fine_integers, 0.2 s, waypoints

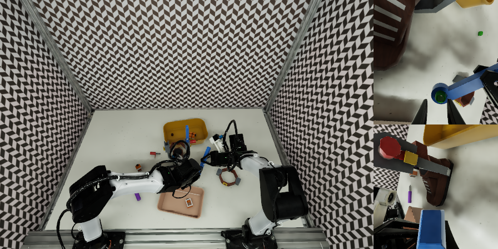R 314 -135 100, 23 82 -53, 31 -58 -76, 12. L 255 -87 78, 50 -41 -76, 33 -72 61, 24. Camera -114 -56 892, 63 0 -77, -1 -100 -1
31416,-13501,9971,-21496,-2133,-4359,1178,25530,-8675,7789,24298,6517,5338,2368

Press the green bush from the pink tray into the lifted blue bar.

31350,-13489,9893,-21489,-2124,-4327,0,25618,-8766,8170,24203,6473,5301,2272
